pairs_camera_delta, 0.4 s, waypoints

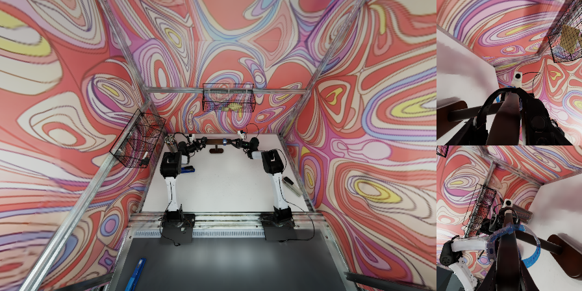R 98 -28 984, -98 -20 4, 0 23 97, 20. L -110 -30 981, 84 -45 30, 9 -43 -90, 64. Camera 896, 0 -62 -78

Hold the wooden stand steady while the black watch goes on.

R: grip=-13 | L: position x=+15 y=-2 z=+3 rotation rx=+0.5 ry=-0.5 rz=-3.9 grip=-1
